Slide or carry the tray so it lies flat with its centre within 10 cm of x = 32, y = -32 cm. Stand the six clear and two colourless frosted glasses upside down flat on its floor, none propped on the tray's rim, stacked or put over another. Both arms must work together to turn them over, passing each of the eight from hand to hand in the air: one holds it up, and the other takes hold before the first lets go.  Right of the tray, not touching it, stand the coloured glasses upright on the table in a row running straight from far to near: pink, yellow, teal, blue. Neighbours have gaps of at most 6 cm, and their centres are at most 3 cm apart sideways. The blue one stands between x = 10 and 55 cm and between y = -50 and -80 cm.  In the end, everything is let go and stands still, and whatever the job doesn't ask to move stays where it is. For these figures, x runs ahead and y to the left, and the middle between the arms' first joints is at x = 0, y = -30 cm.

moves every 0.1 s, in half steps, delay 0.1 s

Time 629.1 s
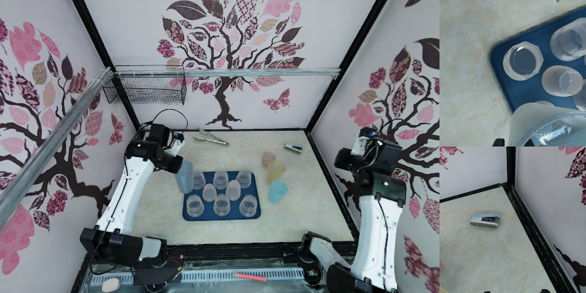C551 R613635350530550581594499466030 L456660351520590538592496461011

L619464462502504502490
L618468456503504503490
L619472450506504501490
L622474448508504502490
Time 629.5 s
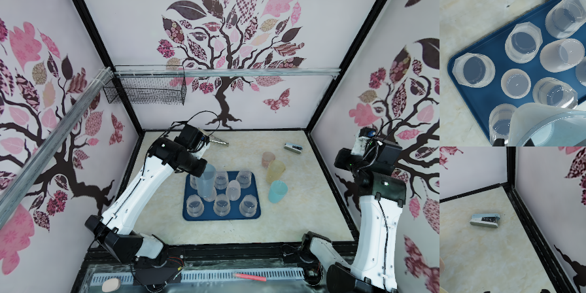C551 R613635350530550581594499466030 L483655343524591535586497448011

L630476448511506498490
L638476450511508496490
L637484462511506494490
L635490474512504492490
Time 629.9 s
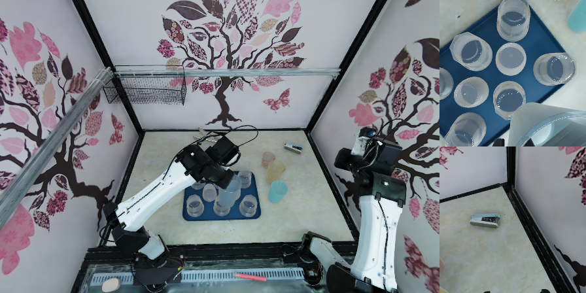C551 R613635350530550581594499466030 L507654331529590533578498438011

L630504487512500492490
L634510496512500490490
L645514502513500488490
L654512507513500488490
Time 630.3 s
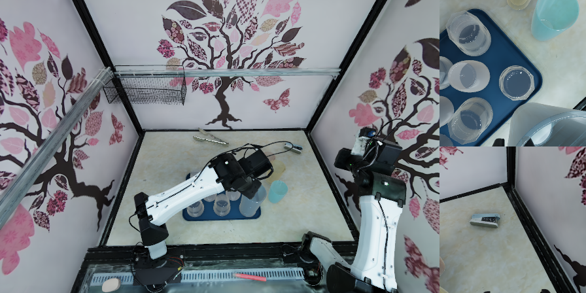C551 R613635350530550581594499466030 L529659326531590532575498433011

L661510514514498481490
L660510516515498477490
L637528517513498476490
L625542519514498474490
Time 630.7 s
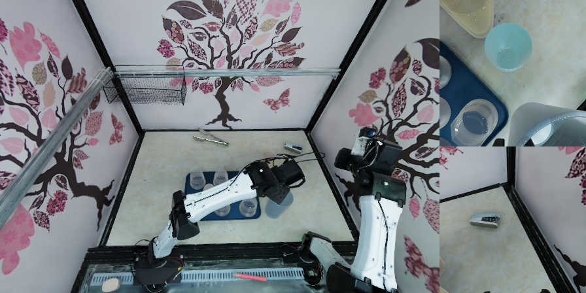C551 R613635350530550581594499466030 L555666326538586534572495431011

L587566515512496482490
L563582513511496488490
L536586512508496493490
L524572511507496495490
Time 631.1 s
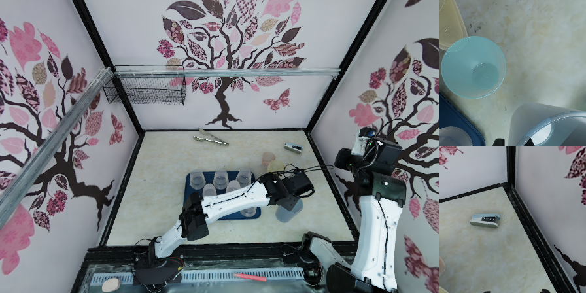C551 R613635350530550581594499466030 L563680326539586534572495430011

L515546514508496493490
L512528511508496493490
L512508511508496491490
L512490511508496491490
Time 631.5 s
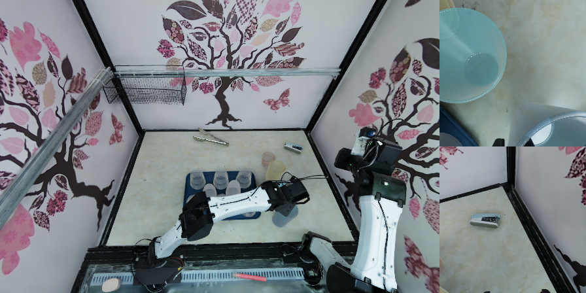C551 R613635350530550581594499466030 L563692325536587533572497431011

L512480511508496491490
L510478510508496491490
L508480510508498493490
L508480512508498493490
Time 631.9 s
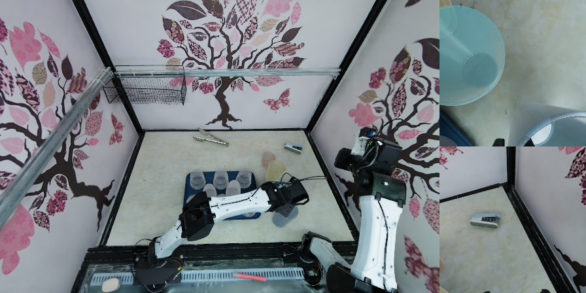C551 R613635350530550581594499466030 L564693326537587533572496431011

L506482510508498493490
L503484507505498495490
L501486504
L498488500
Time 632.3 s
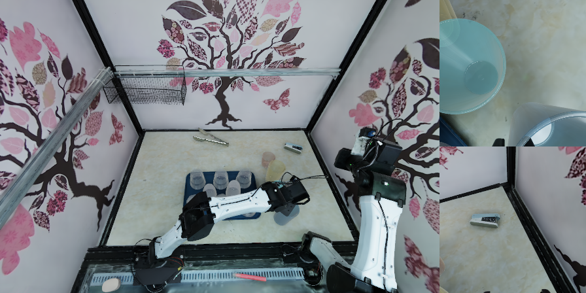C551 R613635350530550581594499466030 L565692327539585536573496431011

L498490500
L498490498
L498490498
L498492498
L498494500
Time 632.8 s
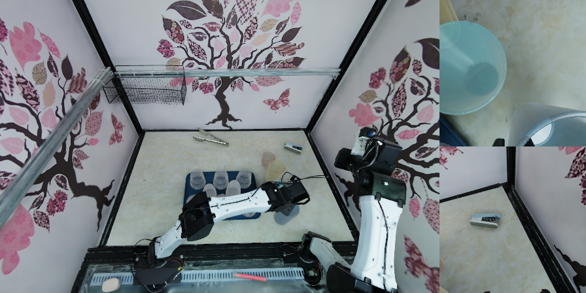C551 R613635350530550581594499466030 L565691327539584537573496431011

hold
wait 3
L502508500
L504514501
L502516500
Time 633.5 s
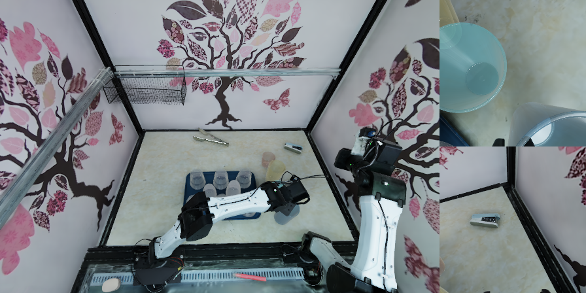C551 R613635350530550581594499466030 L565691327539584537573496431011

L502518500
L502516500500500500519
L502510500500500500519
L504504501500500498516
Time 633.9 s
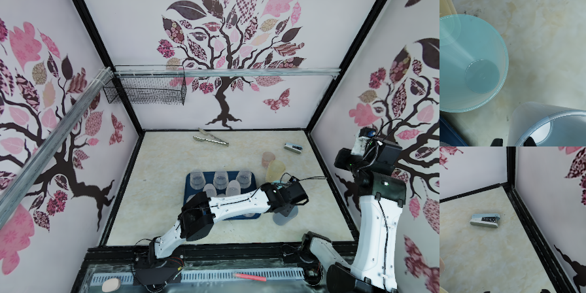C551 R613635350530550581594499466030 L565693327539584537573496431028

L500506500
L485498493499500506500
L474488488497500512500
L467464483497500512500
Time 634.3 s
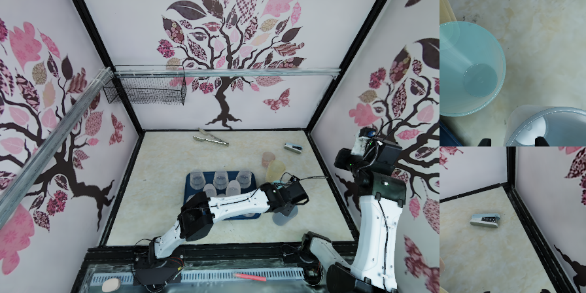C551 R613635350530550581594499466030 L565691327540584537573496431029

L465442480497500512500
L462416477499500504500
L456404476500498500500
L433420471
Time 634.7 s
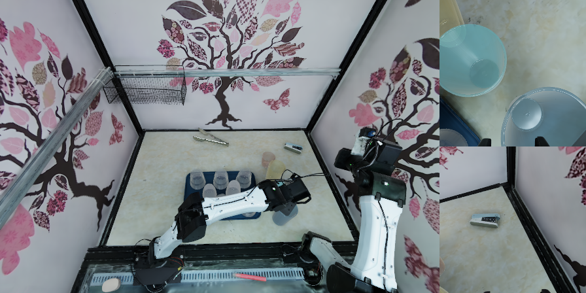C551 R613635350530550581594499466030 L561679324541584537572495431029

L416440470501498504500
L387470463500500508500
L366496459497500514500
L367502461497500514500
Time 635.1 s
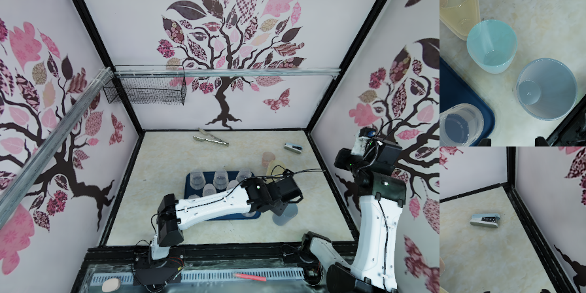C551 R613635350530550581594499466030 L548669319543582538572494431029

L377496463498500510500
L397498468498500510500
L408504472498500510500
L433510479500500510500
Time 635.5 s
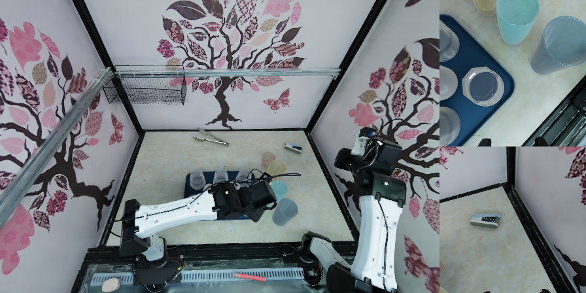C551 R613635350530550581594499466030 L529664313544582537572493431029

L448518485499500512500
L469522491497500514500
L482526496497498514500
L488528499497498514500
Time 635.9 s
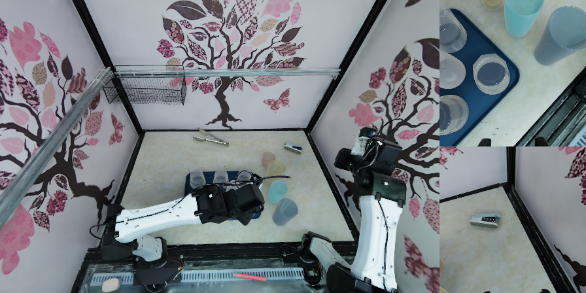C551 R613635350530550581594499466030 L522662310545581538572493431029

L490528500497498514500
L490526500497500514500
L492526500499500514500
L494524501499500512500
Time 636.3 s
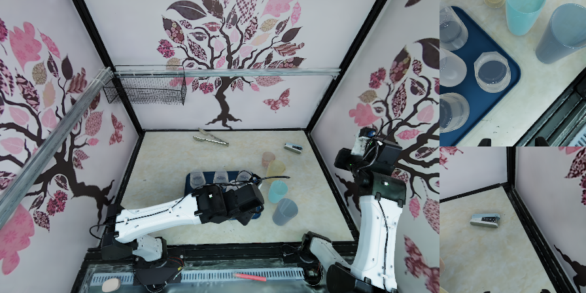C551 R613635350530550581594499466030 L521662310544582538572493431029

L498520502498500510500
L500518500498500508500
L500510500
hold
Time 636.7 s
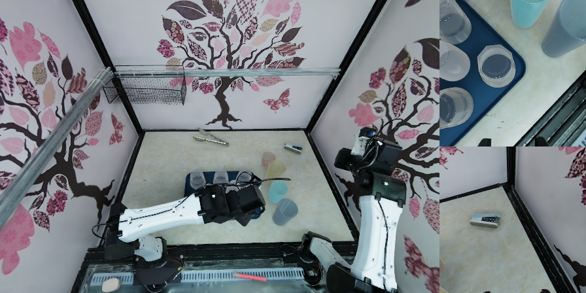C551 R613635350530550581594499466030 L520665310539584537573496432029

hold
hold
hold
hold
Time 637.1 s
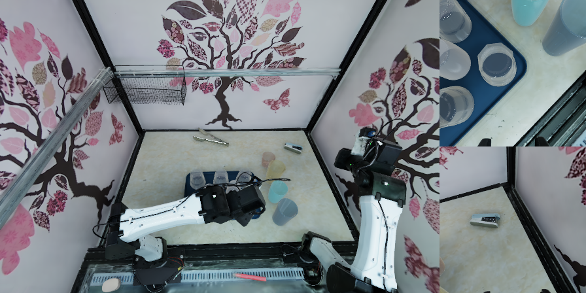C551 R613635350530550581594499466030 L520665310539584537573496432029

hold
hold
hold
hold
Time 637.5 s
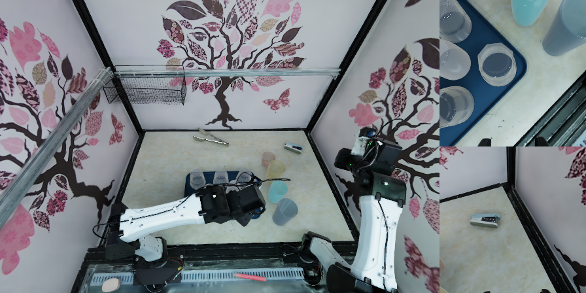C551 R613635350530550581594499466030 L520665310539584537573496432029

hold
hold
hold
hold
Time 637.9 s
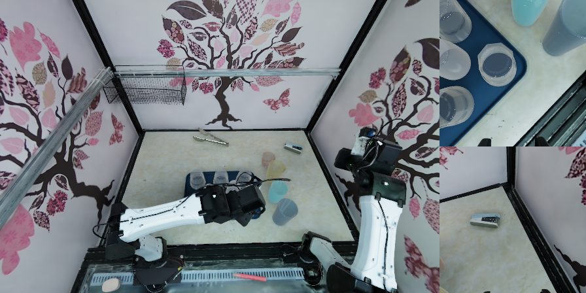C551 R613635350530550581594499466030 L520665310539584537573496432029

done
